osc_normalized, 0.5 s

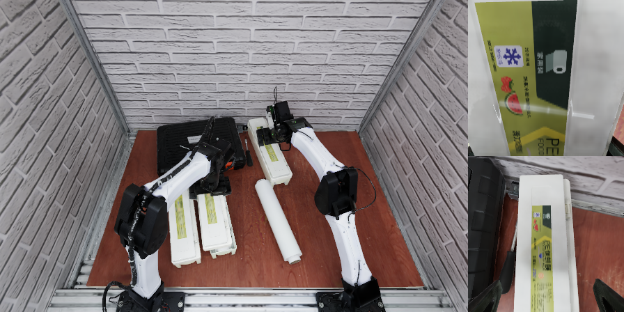R 590 -98 134, 58 15 -80, 24 -97 0, 97. L 321 139 119, 7 6 -100, 18 -98 -5, 88. Camera -111 63 885, 62 -1 -78, 0 -100 1

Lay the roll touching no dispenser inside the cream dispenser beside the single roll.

[0.008, 0.002, 0.006, 0.000, -0.008, -0.001, -1.00, 0.029, -0.092, -0.082, 0.012, -0.001, -0.002, -0.56]
